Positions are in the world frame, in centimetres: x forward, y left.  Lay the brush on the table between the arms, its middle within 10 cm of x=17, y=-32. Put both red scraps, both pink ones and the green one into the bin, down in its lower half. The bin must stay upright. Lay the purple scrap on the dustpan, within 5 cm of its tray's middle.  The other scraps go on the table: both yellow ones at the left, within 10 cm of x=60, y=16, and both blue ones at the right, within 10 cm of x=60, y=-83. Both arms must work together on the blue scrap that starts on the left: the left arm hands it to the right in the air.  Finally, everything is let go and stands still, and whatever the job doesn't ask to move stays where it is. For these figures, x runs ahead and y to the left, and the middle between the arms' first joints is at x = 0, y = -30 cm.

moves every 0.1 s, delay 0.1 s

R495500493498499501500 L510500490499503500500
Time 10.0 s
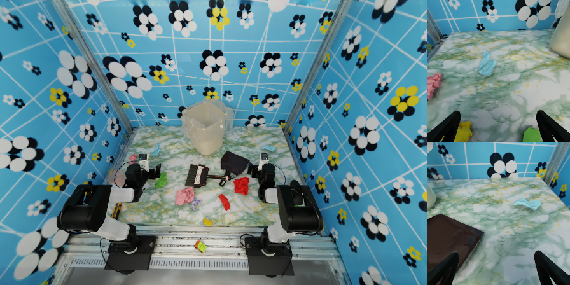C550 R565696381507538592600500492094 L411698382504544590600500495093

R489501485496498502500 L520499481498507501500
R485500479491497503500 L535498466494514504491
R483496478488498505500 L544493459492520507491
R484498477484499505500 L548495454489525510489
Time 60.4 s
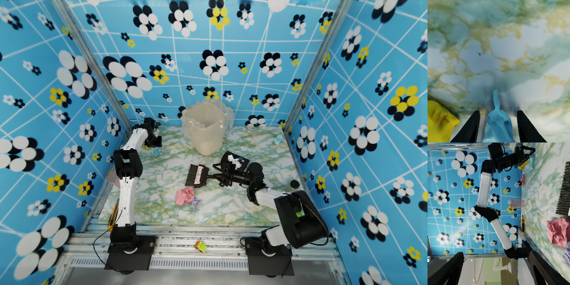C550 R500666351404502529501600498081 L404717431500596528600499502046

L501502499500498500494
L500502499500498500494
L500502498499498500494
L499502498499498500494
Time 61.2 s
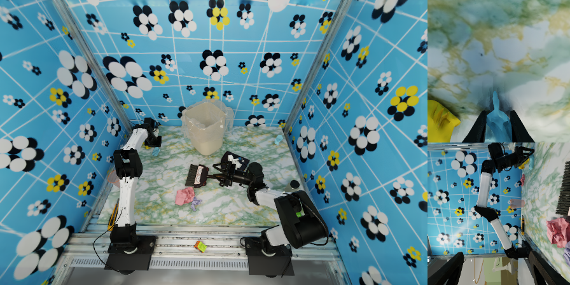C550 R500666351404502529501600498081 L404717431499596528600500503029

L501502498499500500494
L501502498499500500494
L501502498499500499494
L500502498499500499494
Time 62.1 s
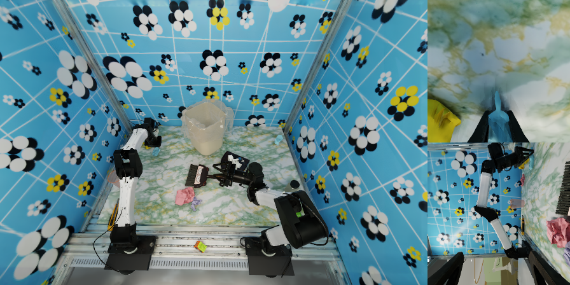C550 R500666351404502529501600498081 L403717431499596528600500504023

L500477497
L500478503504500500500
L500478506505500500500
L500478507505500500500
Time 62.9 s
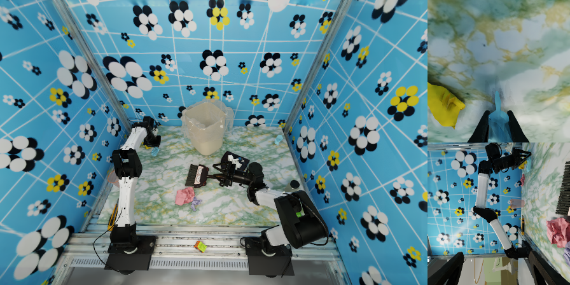C550 R500666351404502529501600498081 L404713428499597525600500504023

L500497503
L500502503
L500503502
L500503502
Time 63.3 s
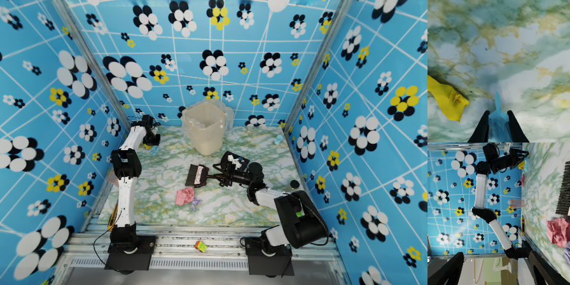C550 R500666351404502529501600498081 L403710429499596527600500504023

L500504501
L500505500
L500504500
L500504500
L500505499
L501504499
L500504499
L500504499
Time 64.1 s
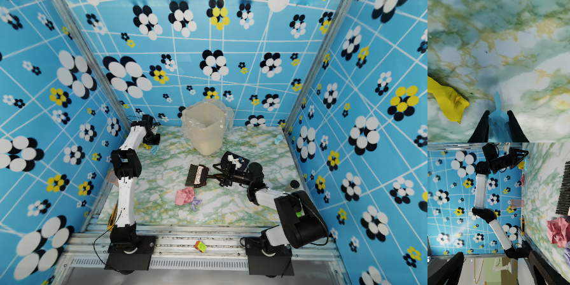C550 R500666351404502529501600498081 L404710430499596528600500504023

L500504499
L501504499
L500504499
L500504499
L503491494500500499500
L506479490501499498500
L515469482505496495500
L522454479511493491500
L532444481519490487500
L539443490525489483500
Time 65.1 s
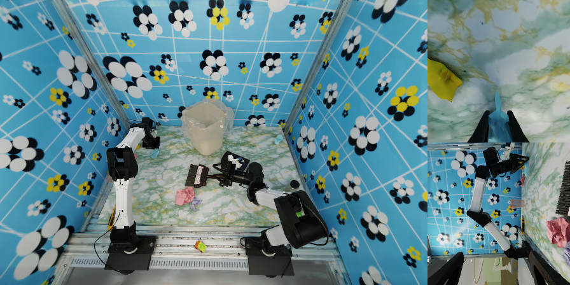C550 R500666351404502529501600498081 L406708420503597525599495509023

L547451490527488478500
L551461488527487473500
L557463483526487467500
L562458482527488463500
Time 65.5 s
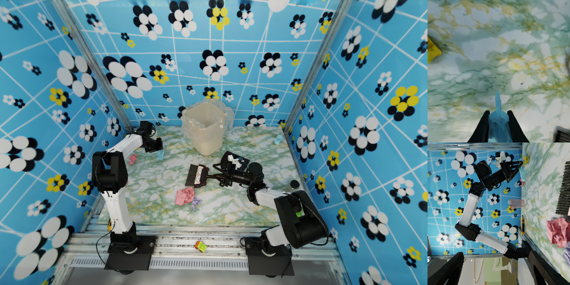C550 R500666351404502529501600498081 L419699410517589543595473518023

L567450482527492459500
L569446481527495456500
L569444479523499454500
L570445475520503453500
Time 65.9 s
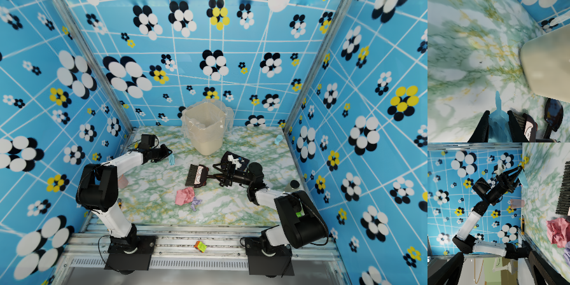C550 R500666351404502529501600498081 L435694400537573558580443521023

L570443473517508453500
L570442469514511453500
L569441465511516454500
L568439462509520455500
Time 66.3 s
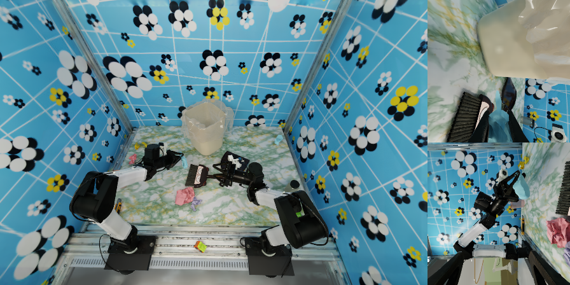C550 R500666351404502529501600498081 L458687388567543561544411513023

L567439459507524460500
L565445456505526466500
L553459459503523476500
L541468464502518484500
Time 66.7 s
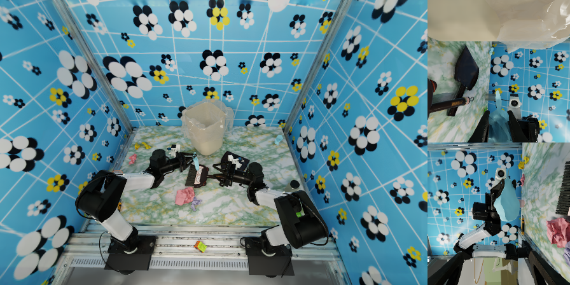C550 R500666351404502529501600498081 L477675378587515547514401507023

L522477478503511491500
L510484488504505494500
L503487495505502496500
L502488497505501497500
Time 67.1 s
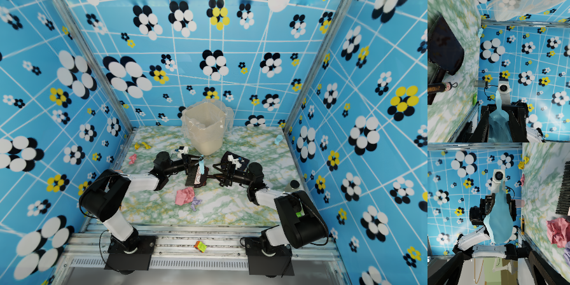C550 R500666351404502529501600498081 L487670370594506534504400508023

L502490497505501497500
L502490497505501498500
L501492497504501498500
L501495497503501499500
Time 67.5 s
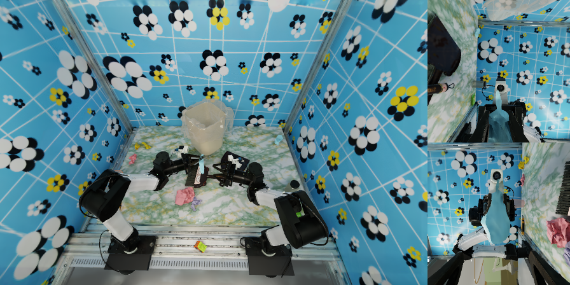C550 R500666351404502529501600498081 L487668370594504534502400506023

L500497498
L500499498
hold
hold
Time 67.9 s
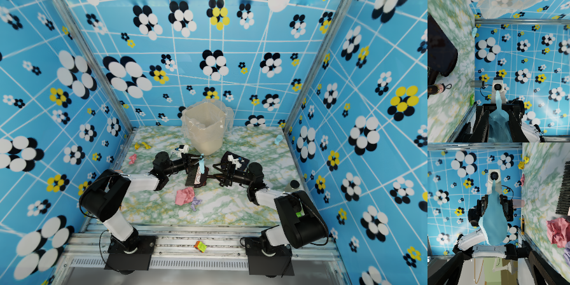C550 R500666351404502529501600498081 L488667370594502534501400504023

hold
R489499503
R478497506
R469497510
R467496517
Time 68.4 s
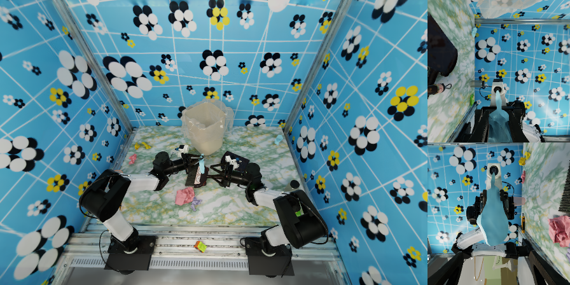C550 R496666350404502527501600498081 L488667370594502534501400504023

R470498520500504500500
R473499519500505500500
R480499517500505500500
R485499515500504500500
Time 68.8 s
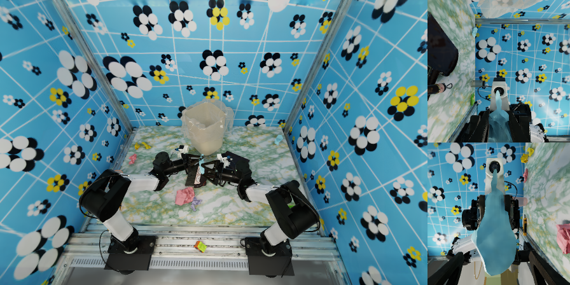C550 R487666352403502526502600498081 L488667370594502534501400504023

R491498513500504500500
R495498511500503501500
R497499509500502500495
R497499508500502500495
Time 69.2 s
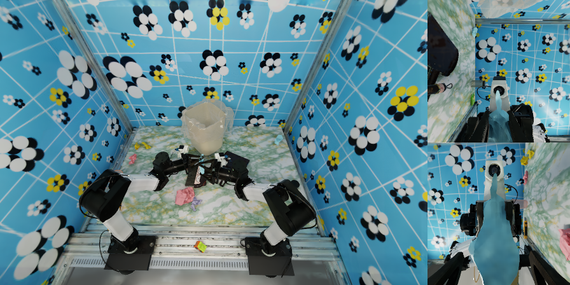C550 R484666354404502528502600498081 L488667370594502534501400504023

R498498508501502501494
R498498508501502501494
R498498506501501501494
R498496504501501501494
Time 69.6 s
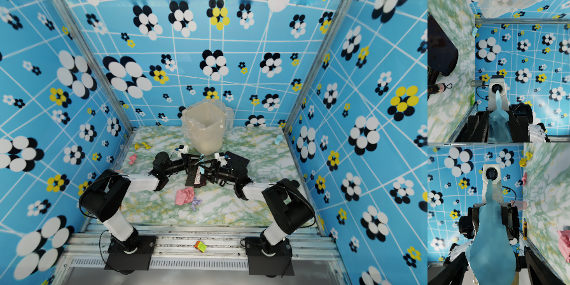C550 R483667355404503529502600497072 L488667370594502534501400503023

R499495502502500501494
R500496501501500501494
R500498500501500501494
R500499499501500500494
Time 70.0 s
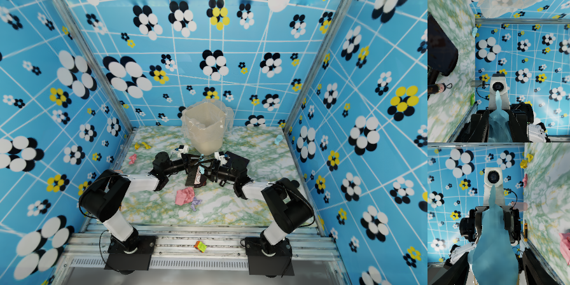C550 R483666356405502530502600498063 L488667370594502534501400504023

R500499499501500500494
R500500499500500500494
R500500499500500500494
R500500499500500500494
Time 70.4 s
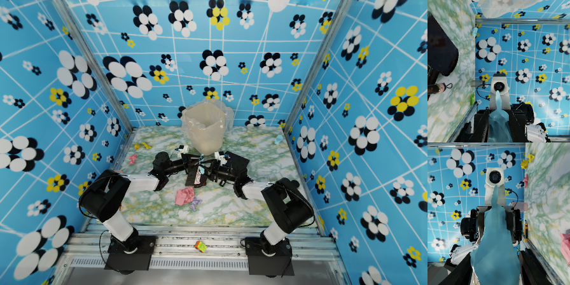C550 R483665356405502530501600498054 L488667370594502534501400504023

R500500499500500500494
R500500499500500500494
R500501499500500500494
R501501500500500500494
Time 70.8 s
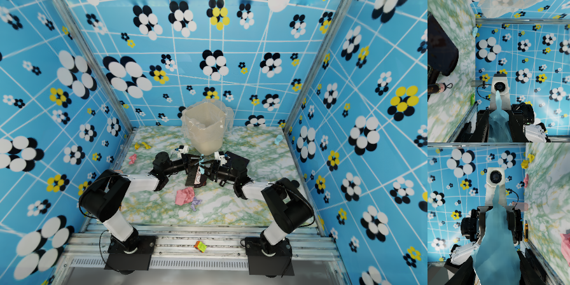C550 R483665356405502530501600498046 L488667370594503534501400504023

R501501500500500500494
R501501500500500500494
R500501499500500500495
R500501499500500500507
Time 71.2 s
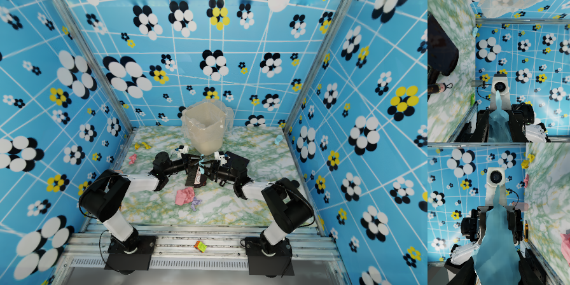C550 R483665356405502530501600498044 L488667370594503534501400504023

hold
hold
hold
hold
L500499500500500500528
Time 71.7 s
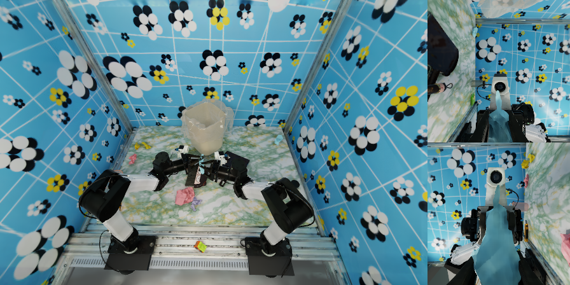C550 R483665356405502530501600498044 L488667370594503534501400504023

L500500500500500500528
L500500500500500500516
R501502500 L500500501
R501503500
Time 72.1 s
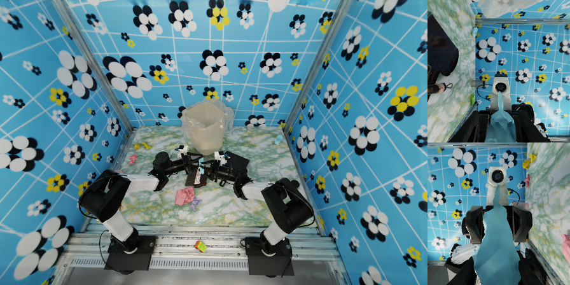C550 R483665356404501530501600499044 L488667370594502534501400504049

R501502501
R514502497499499499500 L491500497
R527501493 L482499494
R549503496499503499500 L465501490
R564500500501506500500 L452502491
R569504512502514497500 L444507499501493501500
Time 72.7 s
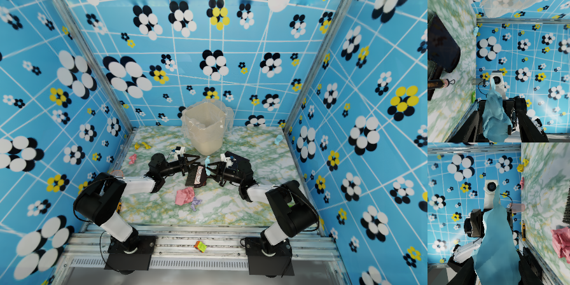C550 R493667356406503534502600496044 L481667367594503534501400505049

R567510519503520493500 L443510504501488503500
R564514525502525486500 L446512510501483508506
R565519530500528480500 L447513515501479513506
R568525534497530475500 L449518518498478518505
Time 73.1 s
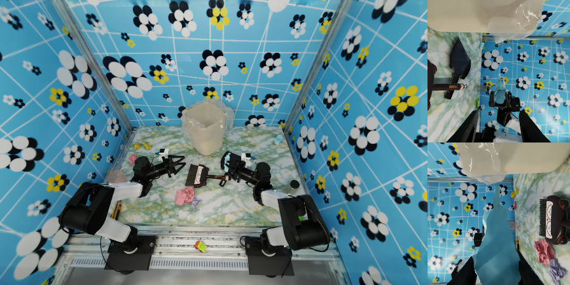C550 R516669363417507556508600499044 L463669369588505547504400504053

R570530536493530471500 L449526519495477521500
R572529538491527468500 L448534520490478524500
R573526537489524466500 L447535520489479526500
R574526535486519465500 L445530522488481529505
